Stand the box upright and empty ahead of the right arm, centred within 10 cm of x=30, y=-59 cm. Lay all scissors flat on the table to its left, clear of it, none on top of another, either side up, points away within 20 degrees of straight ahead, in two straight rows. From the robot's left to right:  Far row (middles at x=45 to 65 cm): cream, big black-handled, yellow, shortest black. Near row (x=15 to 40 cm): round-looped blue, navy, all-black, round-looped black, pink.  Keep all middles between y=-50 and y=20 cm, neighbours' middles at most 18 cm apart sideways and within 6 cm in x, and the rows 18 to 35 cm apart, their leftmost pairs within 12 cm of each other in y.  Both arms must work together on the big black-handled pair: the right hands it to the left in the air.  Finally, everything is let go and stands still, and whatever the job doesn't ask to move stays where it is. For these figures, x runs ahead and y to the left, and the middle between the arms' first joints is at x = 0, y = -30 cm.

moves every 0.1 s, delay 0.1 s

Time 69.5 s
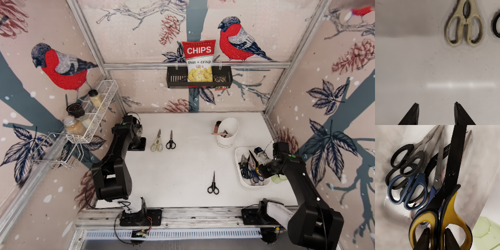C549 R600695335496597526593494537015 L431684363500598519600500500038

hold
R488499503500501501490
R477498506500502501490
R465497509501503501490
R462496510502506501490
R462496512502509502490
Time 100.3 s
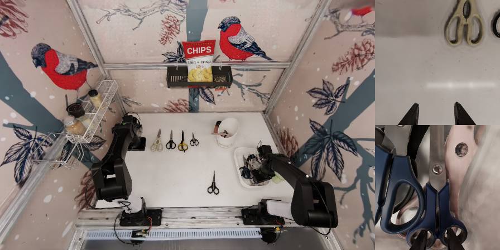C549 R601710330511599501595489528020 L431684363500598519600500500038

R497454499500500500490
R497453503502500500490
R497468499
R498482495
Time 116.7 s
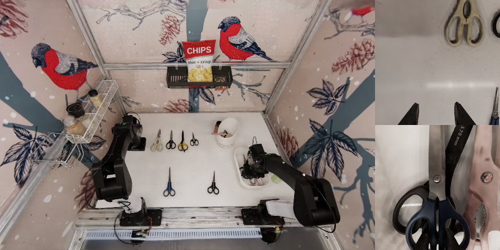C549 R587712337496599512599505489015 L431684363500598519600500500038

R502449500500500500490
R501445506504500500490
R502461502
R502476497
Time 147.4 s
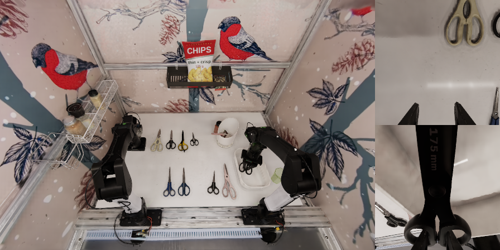C549 R577694338487596475592502460018 L431684363500598519600500500038

R459498483499497500490
R460500484499498500490
R460499485499499500490
R458499486499499500490
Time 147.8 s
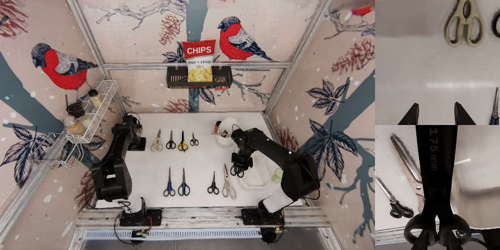C549 R564693333490596474595501470018 L431684363500598519600500500038

R457498488500499500490
R456500490500498500490
R456504490499498500490
R456509490498498500490
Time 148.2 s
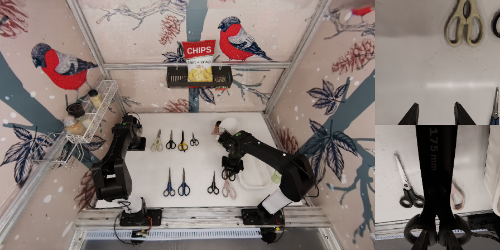C549 R551691328493596474598501478018 L431684363500598519600500500038

R456510490499499500490
R455511490499498500490
R455511490499498501490
R455512490499498501490
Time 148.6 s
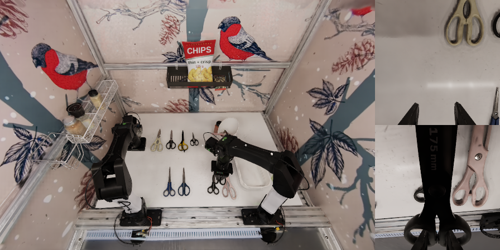C549 R538693324496596472599500486018 L431684363500598519600500500038

R455513489499498501490
R455513489499497500490
R454514488499497500490
R460522490499497500490
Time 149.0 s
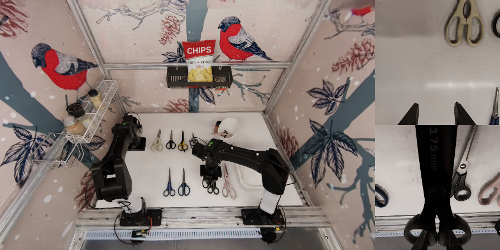C549 R525696320498596472600500494018 L431684363500598519600500500038

R467528491498497500490
R478525494
R485525498499499501490
R489523500
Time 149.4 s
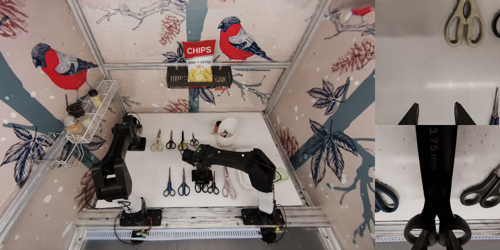C549 R517703317501595470600499499018 L431684363500598519600500500038

R491524499500499501490
R495526497
R498523496
R499521496
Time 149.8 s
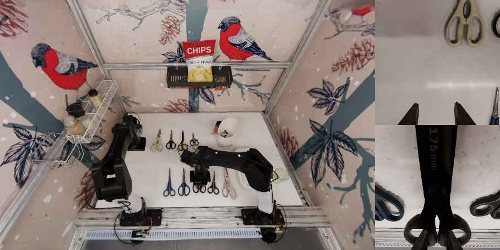C549 R514707318499596471600501500018 L431684363500598519600500500038

R499519496
R500520496
R500521496
R501521496
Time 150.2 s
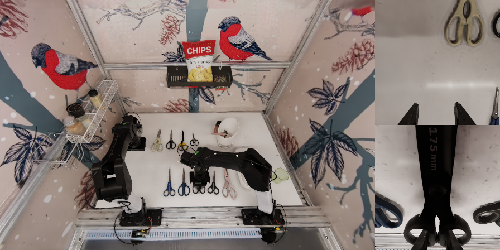C549 R514709318499596472600501500018 L431684363500598519600500500038

R500520496
R501517496
R501514496
R501513495
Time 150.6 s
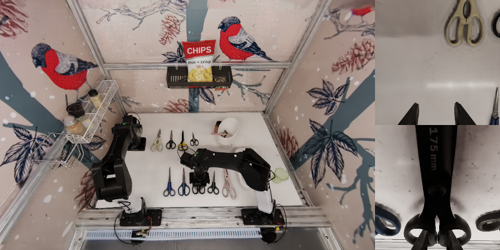C549 R514711318499596472600501500018 L431684363500598519600500500038

R502512495
R502512495498500498490
R502510495
R500506497498500499514
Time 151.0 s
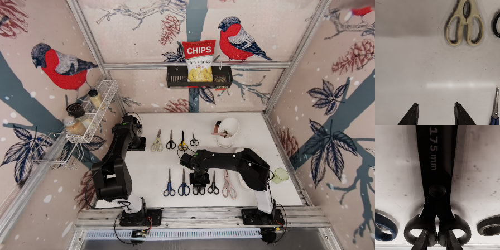C549 R514714317500596471600500500018 L431684363500598519600500500038

R499502499499500500509
R499500500500500501507
hold
hold
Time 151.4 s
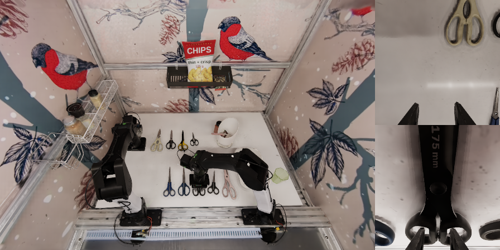C549 R514715317500595470600500501026 L431684363500598519600500500038

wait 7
R500495501
R500491501
R500483502
R500476504
R500463506
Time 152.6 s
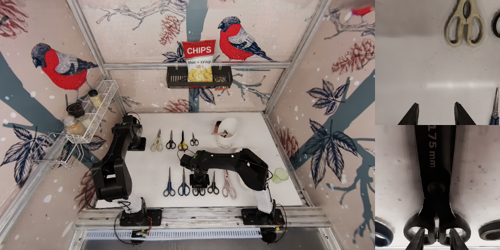C549 R514714316501595469600499501026 L431684363500598519600500500038

R500452509502500501500
R507447509505500501500
R514446510506500500500
R528453511507500499500
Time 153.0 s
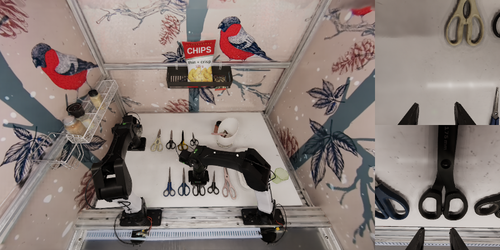C549 R513704318499596471600501501026 L431684363500598519600500500038

R536460514508500498500
R544471514509499497500
R549480513509499497500
R551486512508498496500
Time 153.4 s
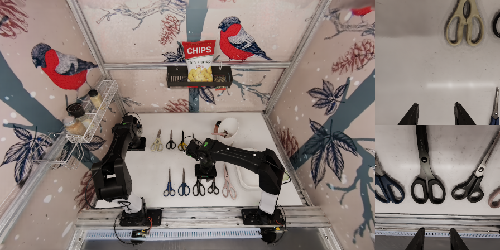C549 R522693321497598478600503499026 L431684363500598519600500500038

R549487513509498497500
R547487514509498498500
R547487513510498498500
R547487514510497498500
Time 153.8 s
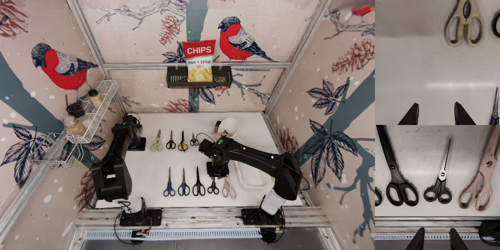C549 R536689324498599485600501498026 L431684363500598519600500500038

R547487514510497498500
R547488514509497498500
R547488513509497498500
R547489512509496497500
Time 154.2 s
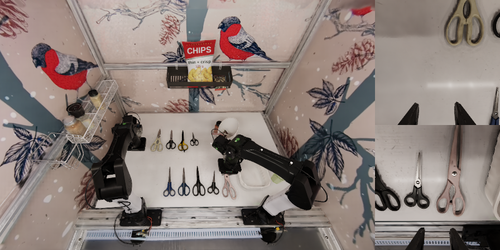C549 R550686328498600493600502497026 L431684363500598519600500500038

R546489511509496497500
R546489511509496497500
R546489511509496497500
R546489511509495497500
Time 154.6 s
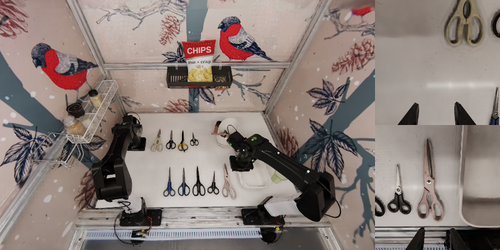C549 R564683332498600502600502496026 L431684363500598519600500500038

R543489510508495497500
R532492508506495497500
R526493506505494497500
R524495505504495497500
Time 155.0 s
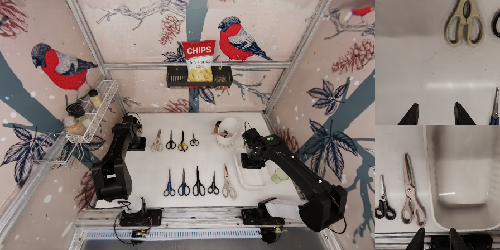C549 R576681335498600509600502496026 L431684363500598519600500500038

R523494505505496498500
R521494505505497498500
R515494504504496498500
R512495505504497498500
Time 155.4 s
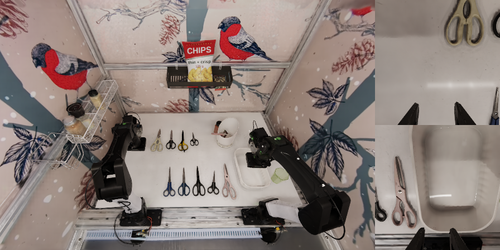C549 R582680336499599511600501498026 L431684363500598519600500500038

R511495505504497499500
R511495505504498499500
R511494505504499499500
R510495506505499499500
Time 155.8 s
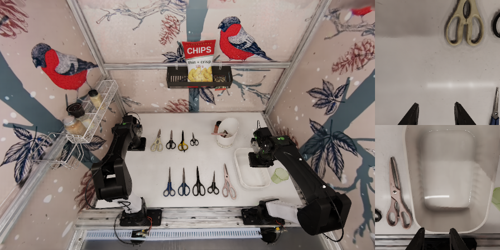C549 R585679336500599512600500499026 L431684363500598519600500500038

R509495506504499500500
R506495505504498500500
R503495504504498500500
R501495504504498500500
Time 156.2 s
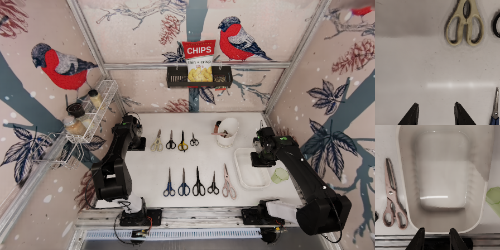C549 R587679337500599512600500499026 L431684363500598519600500500038

R501496503503499500500
R501496503503500500500
R501496503503500500500
R501496503
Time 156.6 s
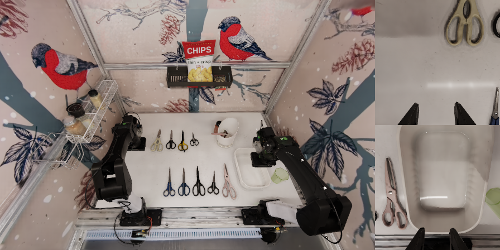C549 R588679337500599513600500500026 L431684363500598519600500500038

R501497503
R501498503
R501499503
R500499502
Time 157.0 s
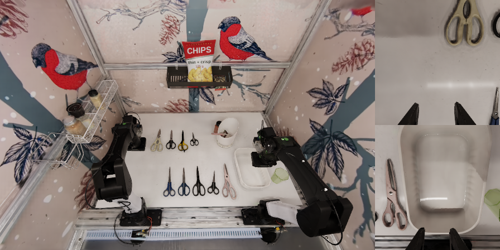C549 R588678337500599515600500500026 L431684363500598519600500500038

hold
hold
hold
hold
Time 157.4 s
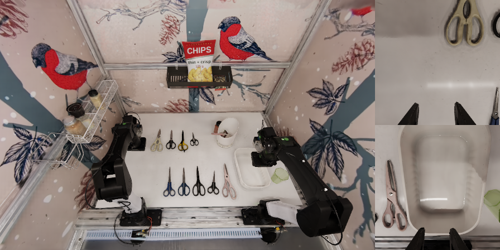C549 R588678337500599515600500500026 L431684363500598519600500500038

hold
hold
hold
hold
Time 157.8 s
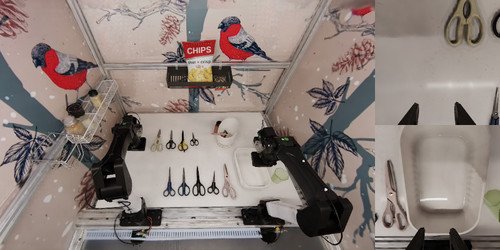C549 R588678337500599515600500500026 L431684363500598519600500500038

hold
hold
hold
hold
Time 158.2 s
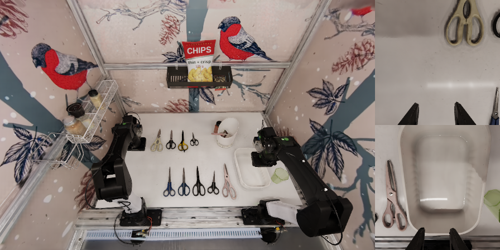C549 R588678337500599515600500500026 L431684363500598519600500500038

done
